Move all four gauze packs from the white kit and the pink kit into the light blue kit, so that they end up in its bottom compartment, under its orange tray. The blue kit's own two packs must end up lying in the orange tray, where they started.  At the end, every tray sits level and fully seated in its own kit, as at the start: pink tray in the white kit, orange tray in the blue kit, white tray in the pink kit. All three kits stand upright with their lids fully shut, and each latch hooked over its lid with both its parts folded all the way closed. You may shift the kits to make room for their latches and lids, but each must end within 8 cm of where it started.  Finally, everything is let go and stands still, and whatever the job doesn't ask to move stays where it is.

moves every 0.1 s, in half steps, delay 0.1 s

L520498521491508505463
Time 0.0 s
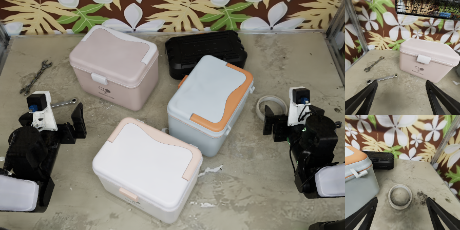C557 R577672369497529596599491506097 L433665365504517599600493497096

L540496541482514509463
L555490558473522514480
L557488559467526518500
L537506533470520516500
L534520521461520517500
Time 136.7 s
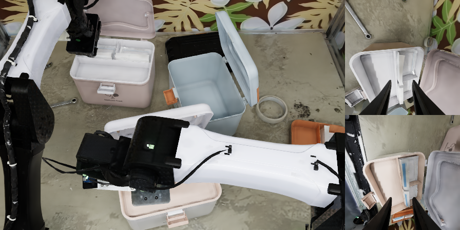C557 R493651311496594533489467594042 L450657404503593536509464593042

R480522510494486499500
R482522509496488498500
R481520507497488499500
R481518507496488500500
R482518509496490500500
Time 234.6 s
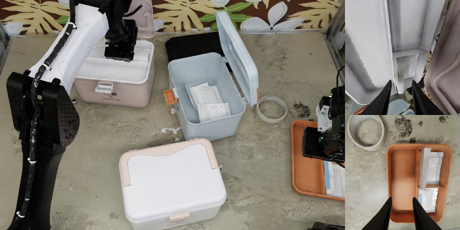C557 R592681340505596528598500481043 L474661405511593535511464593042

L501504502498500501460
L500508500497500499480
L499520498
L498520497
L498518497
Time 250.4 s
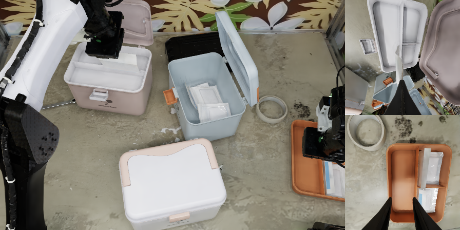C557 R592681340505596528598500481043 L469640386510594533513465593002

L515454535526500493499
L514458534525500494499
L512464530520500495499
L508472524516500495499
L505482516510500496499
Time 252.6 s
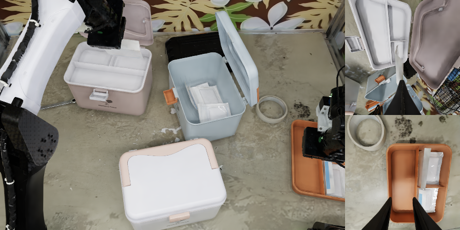C557 R592681340505596528598500481043 L472636390514589543514456588001

L564472477514554492499
L570456476520558490499
L573456474521560489499
L578466471520560490499
L580470469520560490499
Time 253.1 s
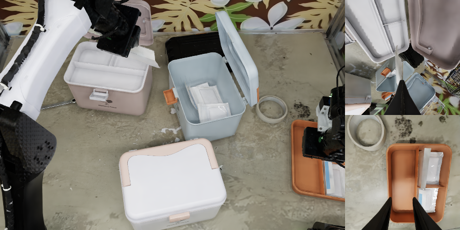C557 R592681340505596528598500481043 L484634385530587540539451578001

L585474471520560490499
L586474468520560490499
L590474468520560487499
L592478467520560487499
L596484464519558488499
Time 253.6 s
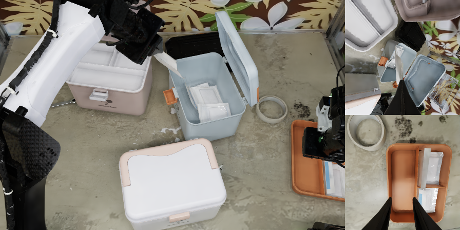C557 R592681340505596528598500481043 L499633379547582533559444557001

L597490463517558489499
L572494476514544492499
L574500483514544492499
L579504484514546492499
L568504488514538492499
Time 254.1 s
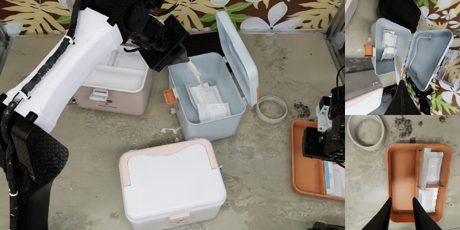C557 R592681340505596528598500481043 L513632373557578523570438536001

L566526490508532497499
L564546489506526501499
L560570498503518508499
L554586504500512512499
L540576508500508512499
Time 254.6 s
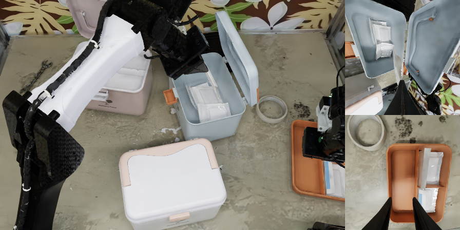C557 R592681340505596528598500481043 L524639369559580515576440525001

L533582512500504512499
L532586513501504513499
L529576513502502511499
L532586511500502512499
L532594511500502512499
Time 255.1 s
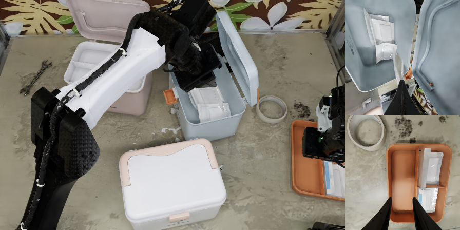C557 R592681340505596528598500481043 L529653369552584513581446525001

L525578510499502510499
L515574509497500511499
L507566507497500511499
L499560506498500513499
L492562503498500515499
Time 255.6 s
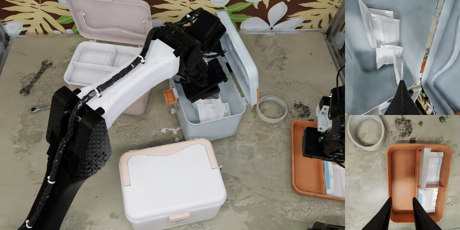C557 R592681340505596528598500481043 L531664370546588512584453525001

L493552500497502514500
L491556496495502515499
L487556494495502515500
L487554494496504517500
L489546493497504514500
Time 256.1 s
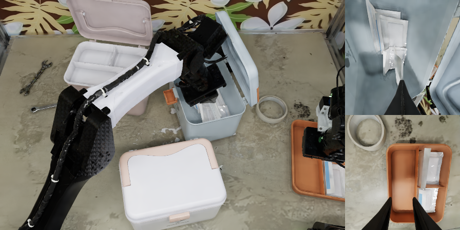C557 R592681340505596528598500481043 L529669370540591511587458527001

L491544494496504512500
L491544494496504512500
L490548492494504513500
L489550493494504513500
L489550493494504513500
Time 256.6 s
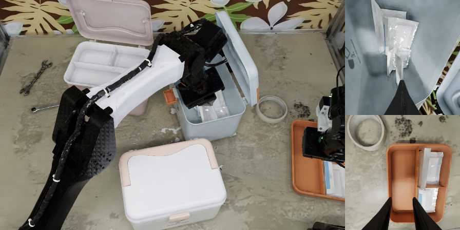C557 R592681340505596528598500481043 L528672369536593510588462528001

L491542494496504512500
L493536493496504509500
L496534493495506508500
L497530495497506507500
L499530494497506507500
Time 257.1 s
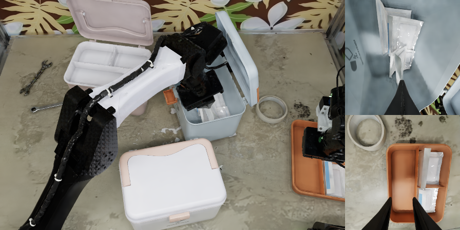C557 R592681340505596528598500481043 L527674369534594510589465528001

L499528494497504507500
L499524494496504505500
L498516497
L499506498
hold
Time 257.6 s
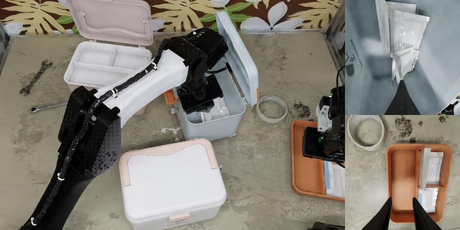C557 R592681340505596528598500481043 L527678368531595507591468526000

hold
hold
L501496502
L501496502
L501496502
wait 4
L512476504504500491523
L521454508506500482523
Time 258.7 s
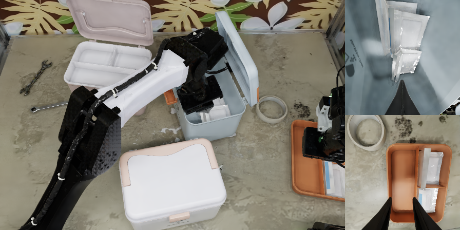C557 R592681340505596528598500481043 L527678368531595507591468526006

L522430510509500476517
L522406510510498470500
L515384509512498469500
L506366510513498468500
L497362511514496470500
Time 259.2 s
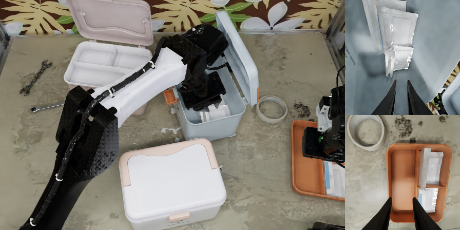C557 R592681340505596528598500481043 L530670368541591507588459524023

L495364510514496470500
L480378498512496481500
L466388486513496490500
L444404471511494503500
L426416461509492511500
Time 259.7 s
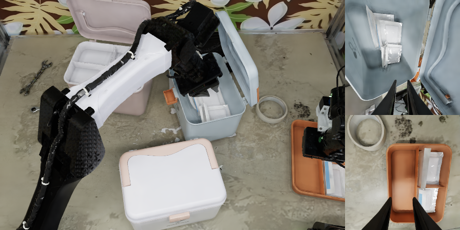C557 R592681340505596528598500481043 L527654368548587512584450523023

L416434455509492518500
L412448456506492522500
L415460461506492522500
L422464466507494519500
L433468471508494516500
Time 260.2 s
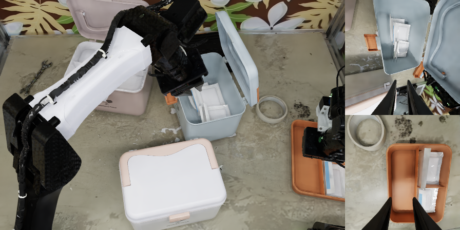C557 R592681340505596528598500481043 L514645360537591516588460525023

L447470479507496512500
L455472483506496510500
L458476486506498510500
L460478485505498509500
L463476485507498507500
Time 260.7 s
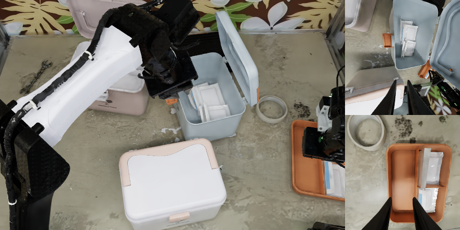C557 R592681340505596528598500481043 L508644357531594517590466526023

L463474485508498505500
L466472486508498505500
L467472488508498505500
L470476490508498505500
L474478492507498503500
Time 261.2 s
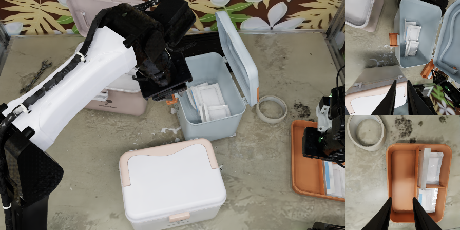C557 R592681340505596528598500481043 L504642355528594518591468526023

L480480494506498501500
L482480494
L483480496506498501500
L483480496506498501500
L486482497
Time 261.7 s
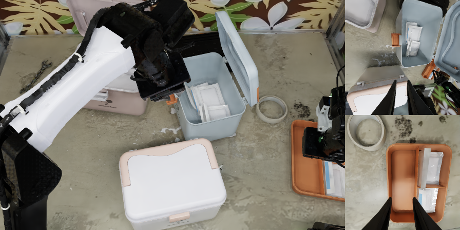C557 R592681340505596528598500481043 L503641355527594519591469526023

L489488497
L493498500
L498504501
L501506502
L503504501
